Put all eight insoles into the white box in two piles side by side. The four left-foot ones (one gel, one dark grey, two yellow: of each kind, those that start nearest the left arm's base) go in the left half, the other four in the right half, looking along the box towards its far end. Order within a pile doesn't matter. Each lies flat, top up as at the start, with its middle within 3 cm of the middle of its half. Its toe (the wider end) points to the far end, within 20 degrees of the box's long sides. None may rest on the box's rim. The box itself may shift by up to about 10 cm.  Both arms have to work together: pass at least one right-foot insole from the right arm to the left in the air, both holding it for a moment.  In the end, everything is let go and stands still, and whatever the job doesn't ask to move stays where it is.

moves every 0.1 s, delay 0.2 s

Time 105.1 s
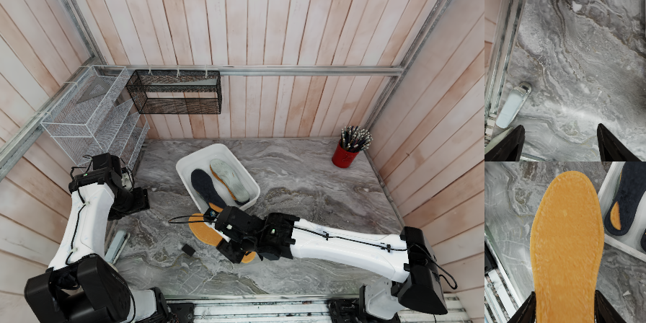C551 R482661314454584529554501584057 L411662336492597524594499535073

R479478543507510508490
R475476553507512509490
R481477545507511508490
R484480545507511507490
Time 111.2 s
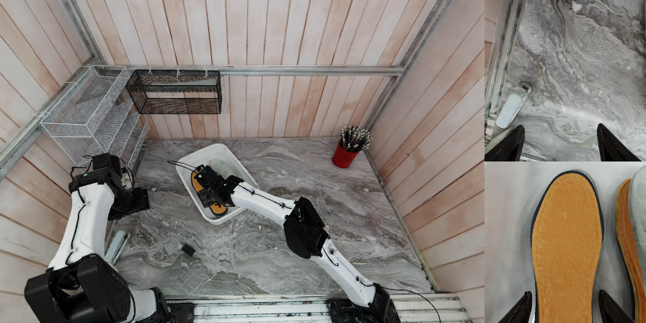C551 R465690369468581548582499557068 L411662336492597524594499535073

hold
R502486498
R504474497
R514455497
R523436499502500502500
R535425499502501503500
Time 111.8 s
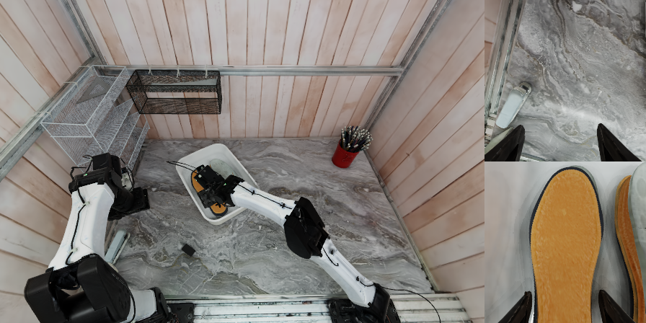C551 R466689368469583547582498557068 L411662336492597524594499535073

R544426500501502502500
R550439497498502500500
R553454494496502497500
R539480491495500495500
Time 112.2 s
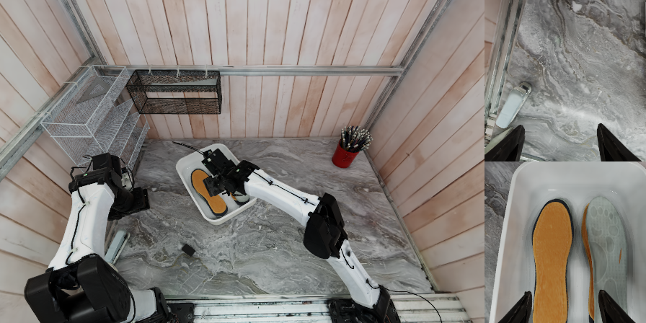C551 R477663370466579551584501554068 L411662336492597524594499535073

R522496490495499495500
R508506491496498496500
R504510492497497496500
R502508493498498497500
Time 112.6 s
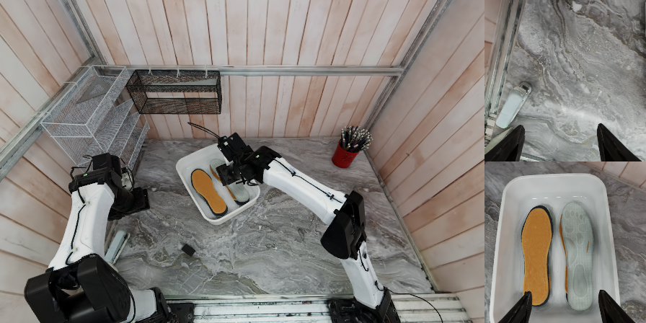C551 R486656370469581550586502551068 L411662336492597524594499535073

R502507494498498497500
R501503495
R500500497
R499499498
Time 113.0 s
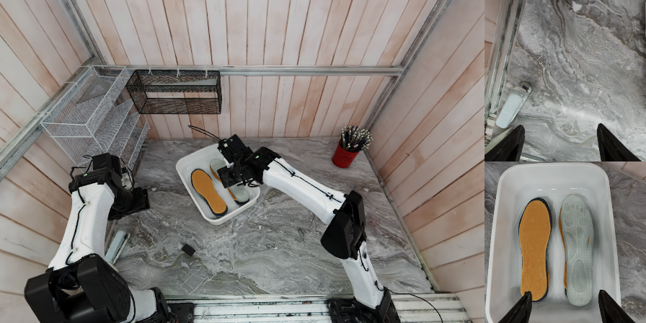C551 R487658369470582548586501552068 L411662336492597524594499535073

R499499498
R499498499
R498498499
R499498499
